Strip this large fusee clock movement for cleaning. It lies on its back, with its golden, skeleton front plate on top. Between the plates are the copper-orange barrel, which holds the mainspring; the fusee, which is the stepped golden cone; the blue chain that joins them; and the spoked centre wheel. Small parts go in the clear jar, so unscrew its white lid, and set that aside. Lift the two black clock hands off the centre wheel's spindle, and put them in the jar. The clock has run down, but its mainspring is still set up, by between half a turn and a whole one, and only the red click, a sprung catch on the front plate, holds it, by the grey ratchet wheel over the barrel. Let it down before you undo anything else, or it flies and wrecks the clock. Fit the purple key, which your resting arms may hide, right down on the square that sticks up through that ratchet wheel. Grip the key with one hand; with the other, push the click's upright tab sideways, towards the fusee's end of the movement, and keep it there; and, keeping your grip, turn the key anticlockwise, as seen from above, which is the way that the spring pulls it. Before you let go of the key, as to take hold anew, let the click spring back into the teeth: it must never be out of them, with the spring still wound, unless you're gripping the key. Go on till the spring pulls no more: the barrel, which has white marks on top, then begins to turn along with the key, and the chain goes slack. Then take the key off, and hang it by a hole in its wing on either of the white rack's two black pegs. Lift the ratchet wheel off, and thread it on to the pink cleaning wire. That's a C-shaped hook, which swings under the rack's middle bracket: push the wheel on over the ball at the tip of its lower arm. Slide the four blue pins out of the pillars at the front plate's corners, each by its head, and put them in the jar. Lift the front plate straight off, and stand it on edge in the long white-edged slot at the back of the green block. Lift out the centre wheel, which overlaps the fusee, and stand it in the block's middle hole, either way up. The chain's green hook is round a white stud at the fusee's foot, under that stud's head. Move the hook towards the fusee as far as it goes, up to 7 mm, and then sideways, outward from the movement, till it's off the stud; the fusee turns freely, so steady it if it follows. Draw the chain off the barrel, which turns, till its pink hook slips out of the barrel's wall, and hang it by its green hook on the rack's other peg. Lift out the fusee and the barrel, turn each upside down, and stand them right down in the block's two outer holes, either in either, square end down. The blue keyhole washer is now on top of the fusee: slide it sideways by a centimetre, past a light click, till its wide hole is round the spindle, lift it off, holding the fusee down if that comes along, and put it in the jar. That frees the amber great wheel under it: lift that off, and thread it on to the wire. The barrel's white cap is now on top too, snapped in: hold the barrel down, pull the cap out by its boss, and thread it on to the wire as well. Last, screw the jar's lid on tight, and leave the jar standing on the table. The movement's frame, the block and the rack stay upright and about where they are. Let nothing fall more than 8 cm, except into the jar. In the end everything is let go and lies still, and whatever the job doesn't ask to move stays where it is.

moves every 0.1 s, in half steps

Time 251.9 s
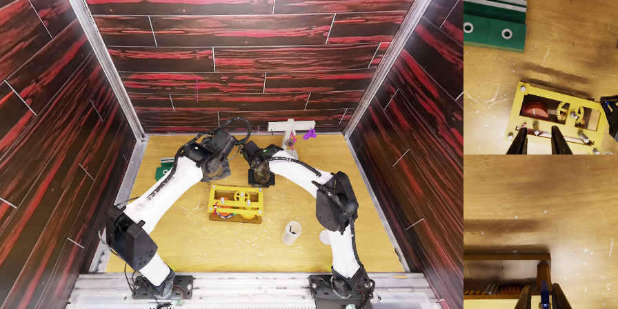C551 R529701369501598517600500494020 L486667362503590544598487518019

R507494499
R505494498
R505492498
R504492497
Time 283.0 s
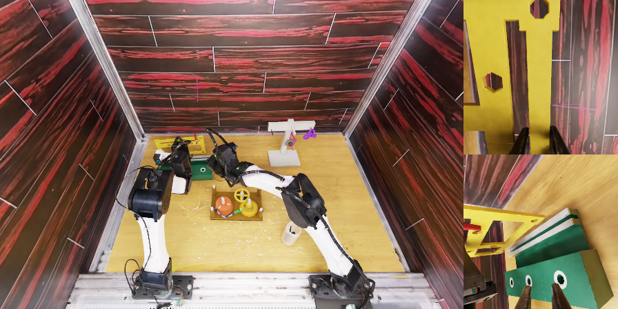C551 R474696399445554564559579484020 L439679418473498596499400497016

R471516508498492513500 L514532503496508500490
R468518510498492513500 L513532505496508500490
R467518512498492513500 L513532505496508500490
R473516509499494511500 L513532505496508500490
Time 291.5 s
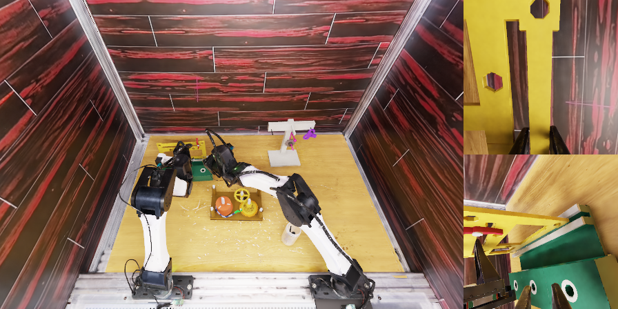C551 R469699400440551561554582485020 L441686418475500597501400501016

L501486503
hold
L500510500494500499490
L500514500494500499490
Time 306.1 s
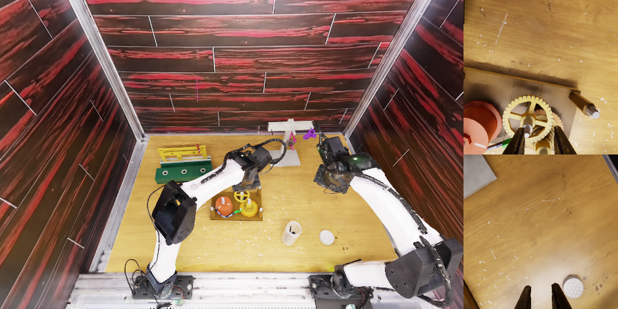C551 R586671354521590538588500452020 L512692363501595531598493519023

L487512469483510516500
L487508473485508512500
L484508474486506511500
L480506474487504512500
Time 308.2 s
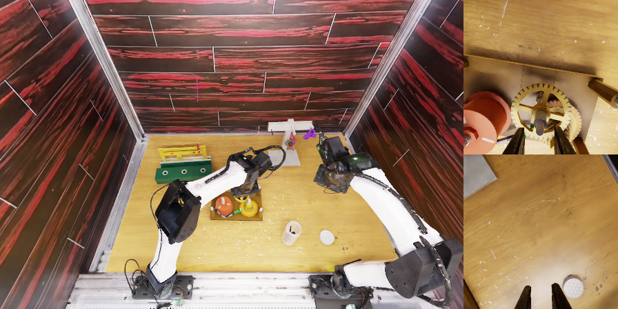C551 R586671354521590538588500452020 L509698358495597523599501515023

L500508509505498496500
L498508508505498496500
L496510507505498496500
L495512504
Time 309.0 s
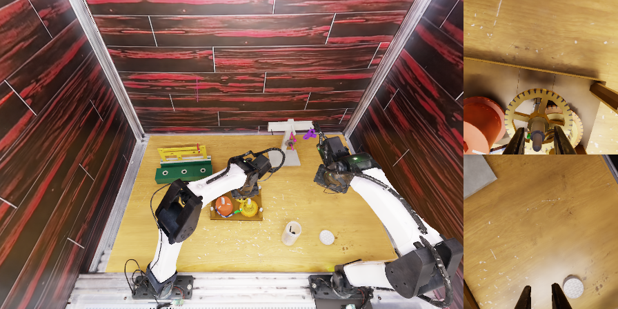C551 R586671354521590538588500452020 L510701359497597524599500515023

L495496504
L495496504
L495494504
L495492504
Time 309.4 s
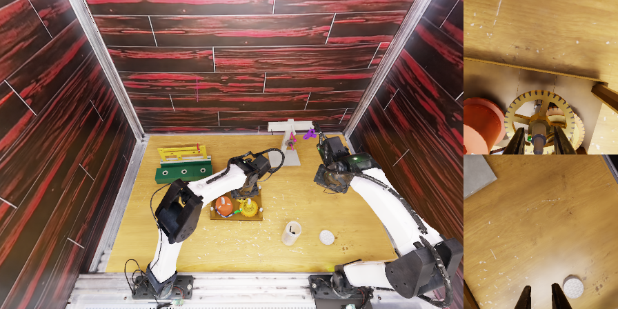C551 R586671354521590538588500452020 L510702359496597524599500515023

L498490504
L499488502
L502492501
hold
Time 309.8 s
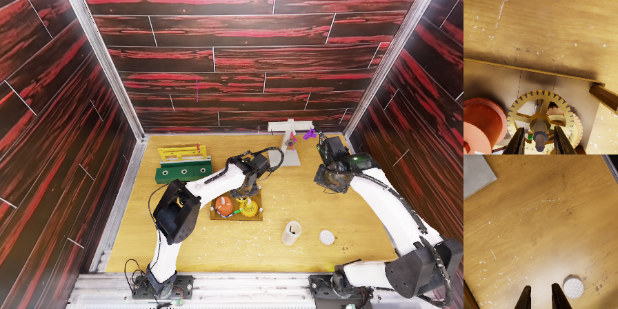C551 R586671354521590538588500452020 L509700359498597525599499515023

hold
hold
hold
L500502500500500500477
L500502500500500500477
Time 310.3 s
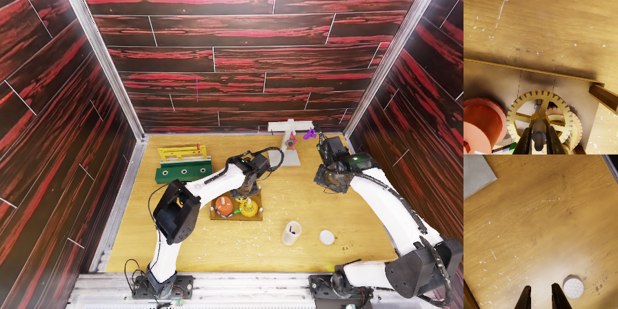C551 R586671354521590538588500452020 L509700359498597525599498515011

L500502500499500502490
L500502500499500502490
L500502500500500500490
L500498500
L500496500
L500490500
L500484500
L498474499
L500464500
L501452503
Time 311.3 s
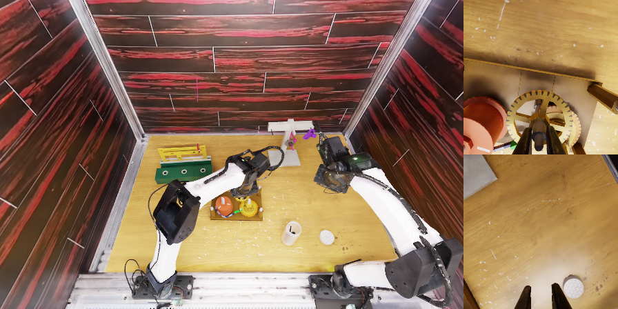C551 R586671354521590538588500452020 L509698359498597525599499515011

L499446502
L487446512
L477448519500496500490
L454456537499494502490
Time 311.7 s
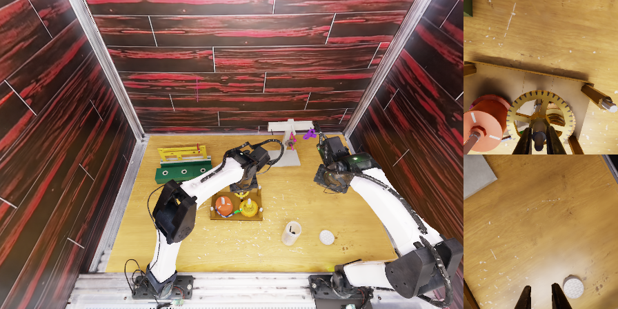C551 R586671354521590538588500452020 L508691362497597525599498517011

L440464548499492502490
L445474542
L443480541497496501490
L447478542497498501490
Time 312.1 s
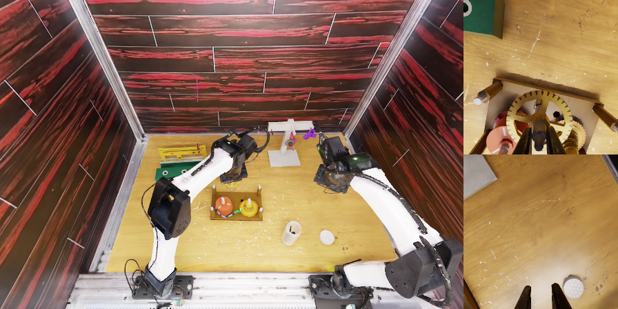C551 R586671354521590538588500452020 L498688370496597525597498523011

L441476549498496499490
L457482536
L454492533496498503490
L451496531495500502490
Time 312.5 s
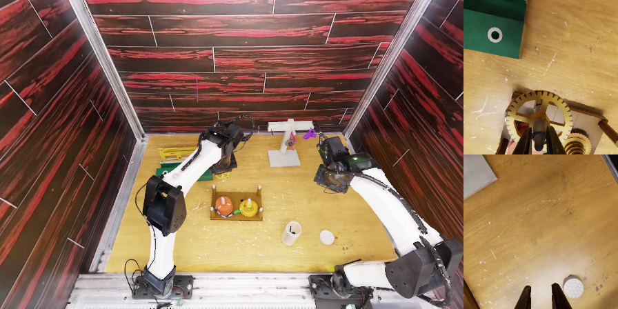C551 R586671354521590538588500452020 L489683376495596527596497528011

L441492541495498502490
L450496535
L448502532496498503490
L445506528495498502490
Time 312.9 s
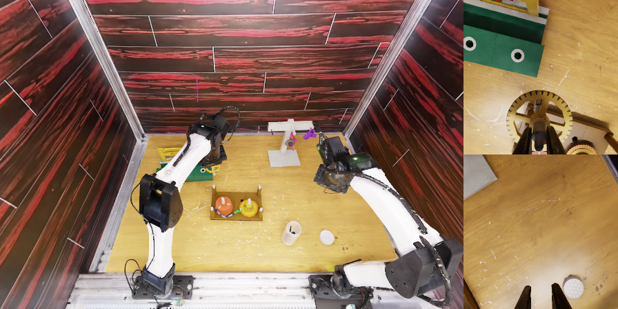C551 R586671354521590538588500452020 L479680382494596527595497532011

L436504532495498502490
L449502530
L444508530496498503490
L443514527495498502490
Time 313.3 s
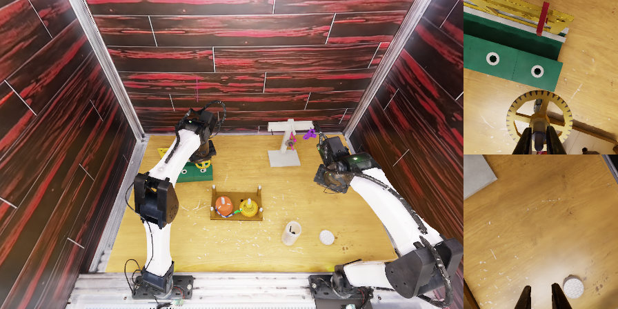C551 R586671354521590538588500452020 L468679387492596527593497536011

L433518531496496500490
L448516527
L446520526497498501490
L451524526500500500490
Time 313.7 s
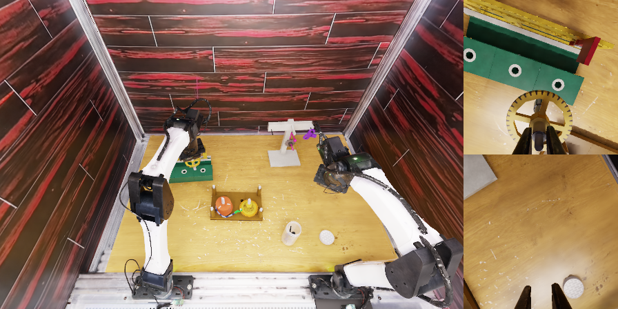C551 R586671354521590538588500452020 L457680389491596525592498540011

L451528529
L455532526500500500490
L462534521
L475534519498502499490
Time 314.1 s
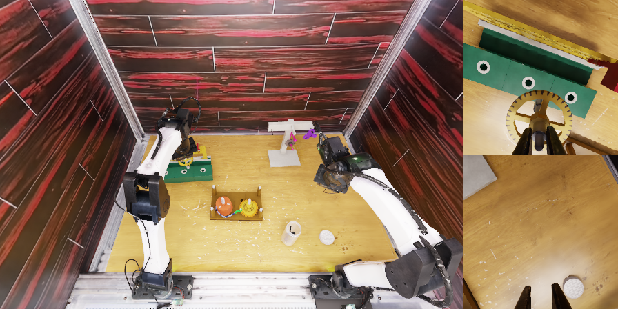C551 R586671354521590538588500452020 L449681392490596526591498542011

L480534517
L481532515498500499490
L484532514
L486530513
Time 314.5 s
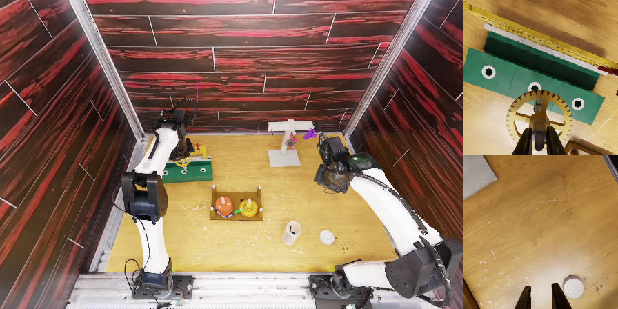C551 R586671354521590538588500452020 L446683392490596526590498543011

L491528513
L491528513
L489532512
L492532512
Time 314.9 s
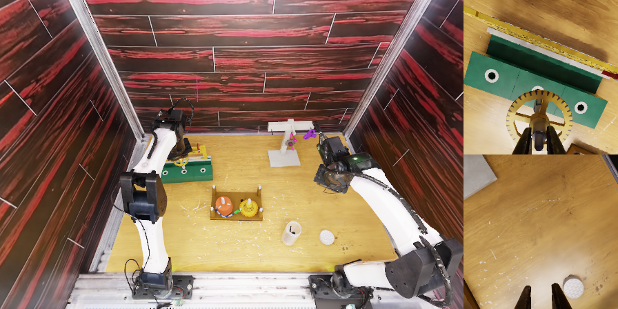C551 R586671354521590538588500452020 L444684393489596527590498543011

L495530511
L500528509
L503526508
L503526508
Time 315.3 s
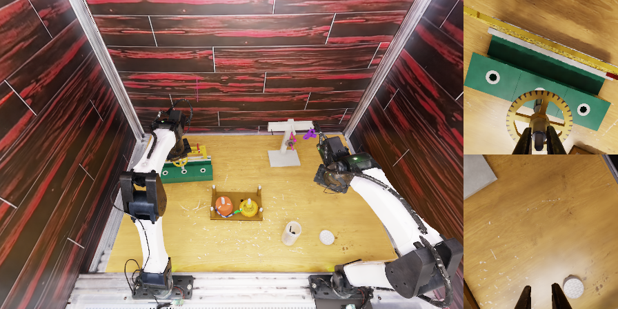C551 R586671354521590538588500452020 L443685393489596526590498543011

L503522508
L501520507
L500514504
L499504502
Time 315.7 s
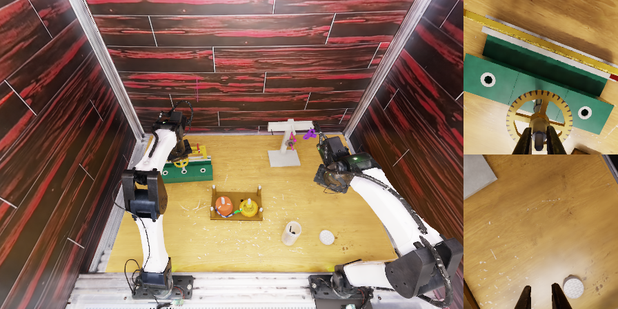C551 R586671354521590538588500452020 L443687394490596525591498542011

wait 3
L501500498
L499502497
L499504497497500501490
L499504497
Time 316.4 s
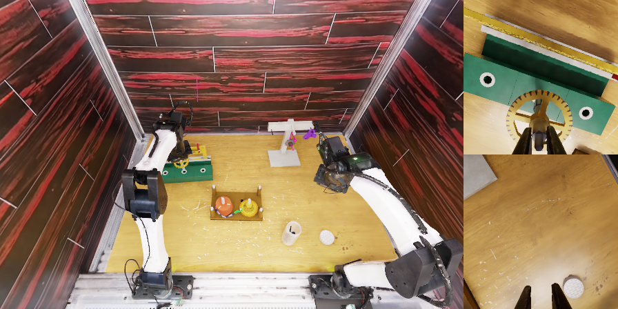C551 R586671354521590538588500452020 L443688394490596525591498542011

hold
L499502497
L499502497
L499502497
hold
hold
L499502497497500501490
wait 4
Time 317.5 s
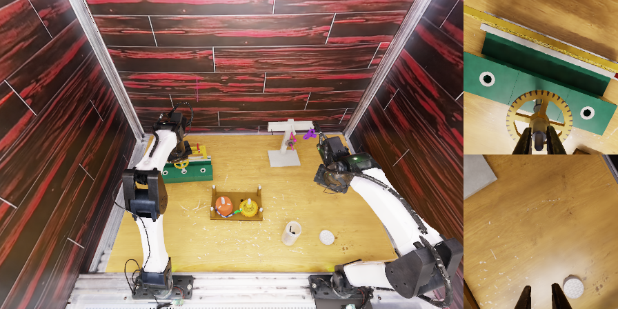C551 R586671354521590538588500452020 L443689394490597523591499542011

hold
hold
L499496502
L501496503
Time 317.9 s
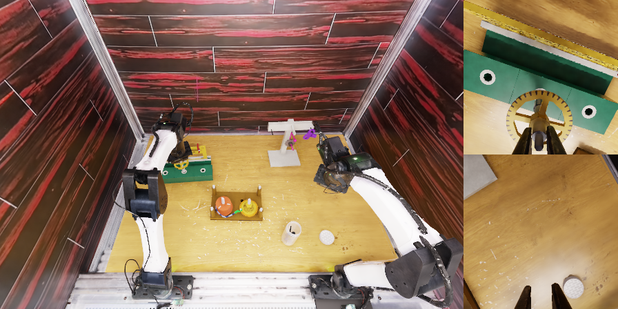C551 R586671354521590538588500452020 L443689393490597522591499542011

L500494504
L501496503
L501496503
hold
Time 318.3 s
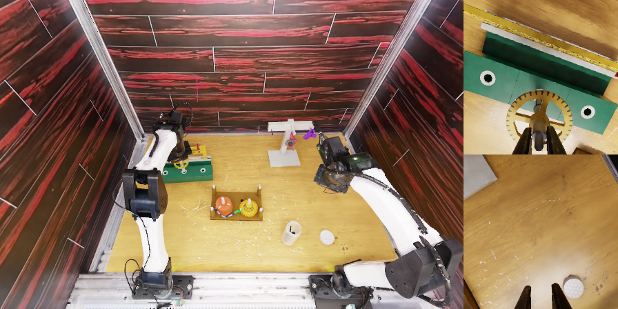C551 R586671354521590538588500452020 L443689393490597523591499542011

hold
L500502500498500499490
hold
L500510500
L501514498496500500490
L501520498
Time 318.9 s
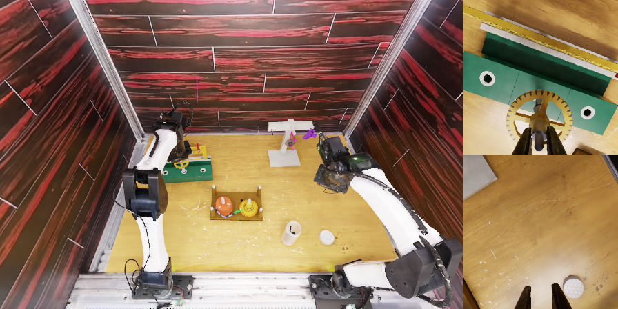C551 R586671354521590538588500452020 L443689394490597522591500542011

L499524497494500499490
L501520498
L501516498
L499512497
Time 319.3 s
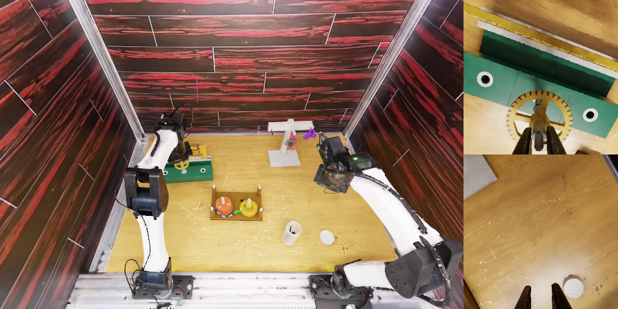C551 R586671354521590538588500452020 L443691394490597521591500542011

L499510497
L499510497
L499510497
L499510497
L499510497
L501510498
L502508496
L502504496
L502502496
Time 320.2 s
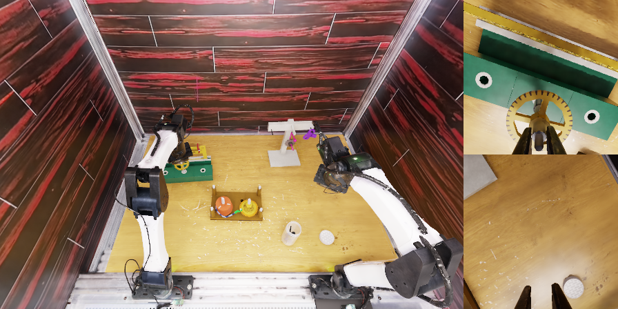C551 R586671354521590538588500452020 L443692394490597521591500542011

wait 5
L499502497
L499504497
L501510498
L501514498
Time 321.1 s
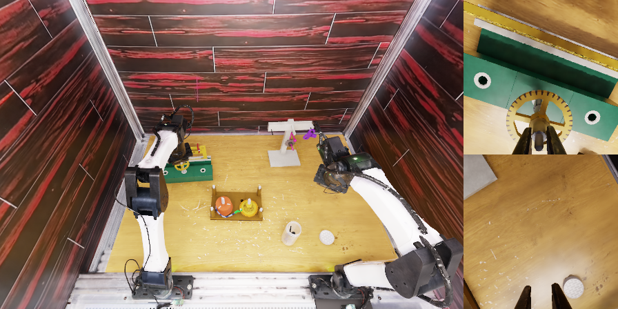C551 R586671354521590538588500452020 L443693394490597521591500542011

L501512498
L501512498
L501514498502500501490
L501510498
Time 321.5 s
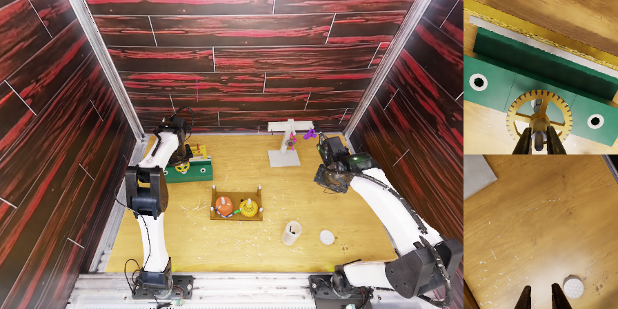C551 R586671354521590538588500452020 L443695394491597521591500542011

L501504498
L501502498
hold
hold
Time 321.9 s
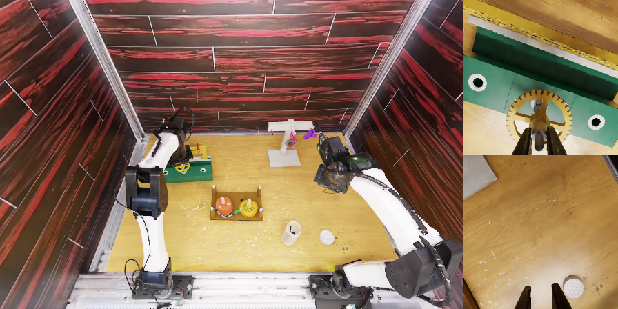C551 R586671354521590538588500452020 L443696394491597521591500542011

hold
hold
hold
hold
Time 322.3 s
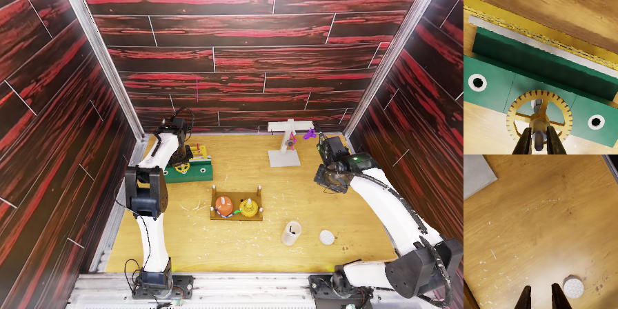C551 R586671354521590538588500452020 L443696394491597521591500542011

hold
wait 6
L498502499500500500517
L498502499500500500517
L498502499500500500515
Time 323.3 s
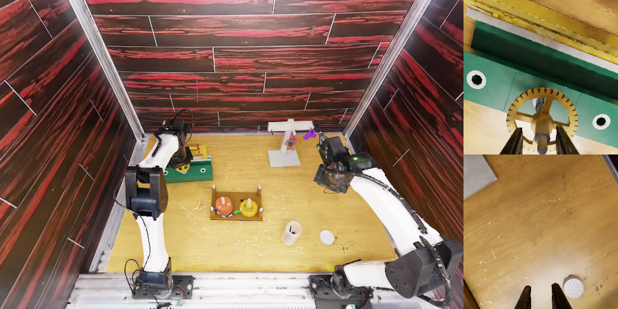C551 R586671354521590538588500452020 L443698392490598519591501542027

L500488509
L502486510
L502488510
L502482510
L500476509
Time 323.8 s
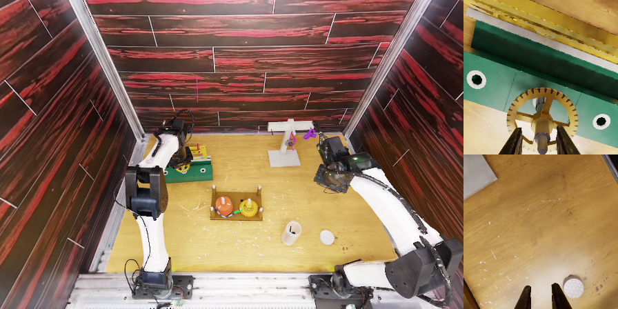C551 R586671354521590538588500452020 L443697393491598520591500542028

L502462505
L503452499
L506444488500504500500
L509440478497508501500
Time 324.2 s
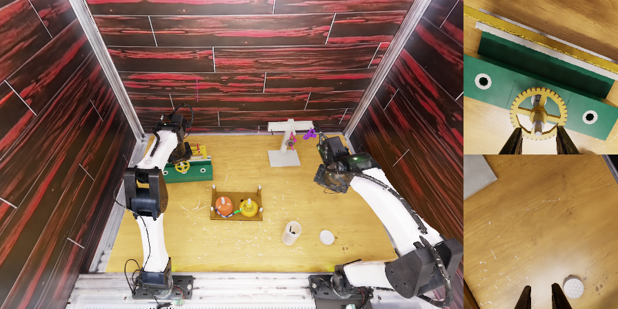C551 R586671354521590538588500452020 L443691394491597522591499542028

L519450449495518502500
L531452431495528502500
L545456413495538502500
L552464407495542502500
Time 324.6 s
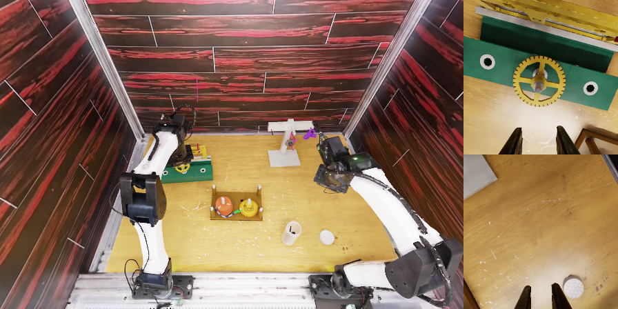C551 R586671354521590538588500452020 L447686385491598520595502531028

L544476423496538500500
L545484426496540500500
L547488425496542500500
L544486432496538500500
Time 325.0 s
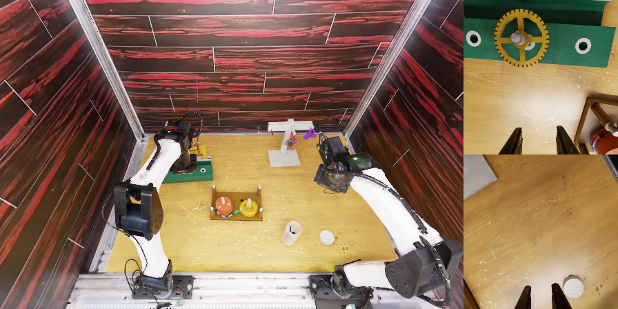C551 R586671354521590538588500452020 L453685373493598517599505512028

L550480433496540498500
L551480432496542498500
L542486436495536497500
L546486432495540497500
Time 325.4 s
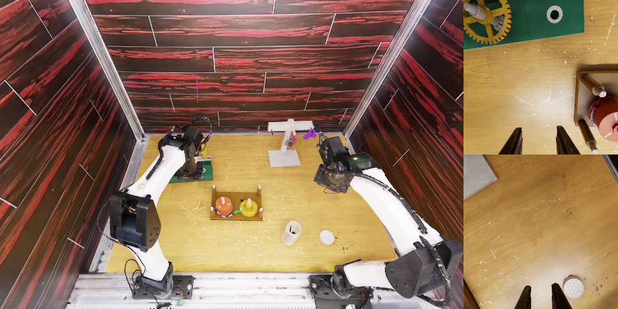C551 R586671354521590538588500452020 L460683365495598517600506494028

L550486429494544499500
L541490438494536499500
L544490435494538499500
L545492433492542498500
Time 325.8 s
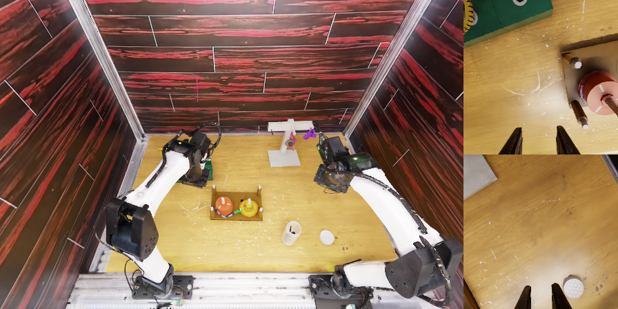C551 R586671354521590538588500452020 L466681358497599516597507475028

L556494425491550500496
L563494425491554500500
L562498428491554500500
L558502431489554499500
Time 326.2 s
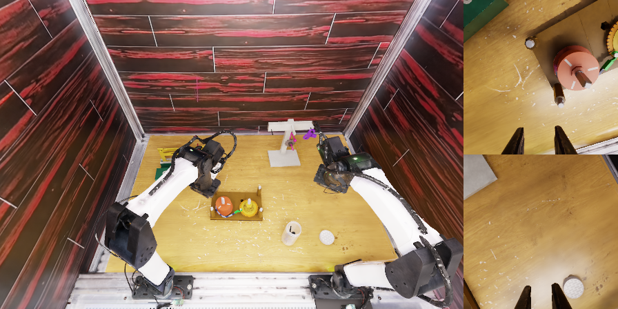C551 R586671354521590538588500452020 L476681349499599514586508450024

L557508437489554499500
L557512442489554499500
L558520449489554499500
L557528455489554499500
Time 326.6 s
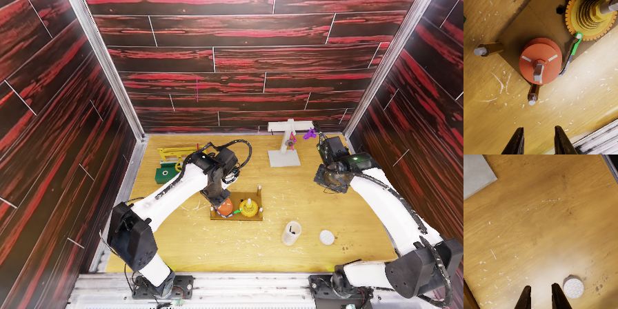C551 R586671354521590538588500452020 L485682342501599511570507429024

L559542463488554501500
L562552471488554501500
L562560480489554499500
L557556484490548497500
